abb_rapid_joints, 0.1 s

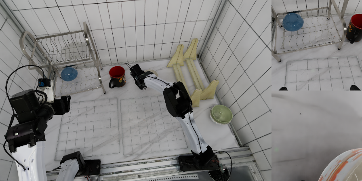R joints 32 142 114 -34 26 -11, 529 -63 25, 59 -16 -79, 44 -76 48, 29. L joints 16 46 65 -56 13 9, 242 336 309, 82 1 -58, 0 -100 0, 69. Camera -100 0 864, 55 0 -83, -4 -100 -3
T_ROB_R: MoveAbsJ [32.0,141.8,113.7,-34.3,25.7,-10.7], vmax, fine, tool0;
T_ROB_R: g_MoveTo 29.2;
T_ROB_L: MoveAbsJ [15.9,45.6,65.1,-55.6,12.5,9.2], vmax, fine, tool0;
T_ROB_L: g_MoveTo 69.0;

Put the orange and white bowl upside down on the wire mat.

T_ROB_R: MoveAbsJ [31.9,142.0,113.6,-34.3,25.5,-10.8], vmax, fine, tool0;
T_ROB_R: g_MoveTo 27.9;
T_ROB_L: g_MoveTo 69.9;
